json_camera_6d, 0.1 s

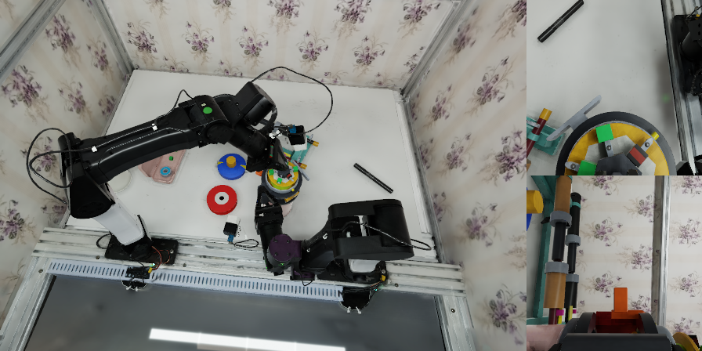R -2 55 757, -21 -86 46, 2 -47 -88, 56. L 48 -27 692, 67 42 61, -9 86 -49, 10. Camera 839, 2 -50 -87
{"right": {"position": [-0.002, 0.055, 0.757], "rotation": [-0.977, 0.176, -0.119, 0.022, -0.472, -0.881], "gripper": 0.056}, "left": {"position": [0.048, -0.027, 0.692], "rotation": [0.739, -0.272, -0.616, -0.093, 0.864, -0.494], "gripper": 0.010}}

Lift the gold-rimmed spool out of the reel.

{"right": {"position": [-0.001, 0.056, 0.761], "rotation": [-0.980, 0.174, -0.099, 0.004, -0.475, -0.880], "gripper": 0.044}, "left": {"position": [0.049, -0.033, 0.680], "rotation": [0.719, -0.267, -0.642, -0.111, 0.867, -0.485], "gripper": 0.000}}
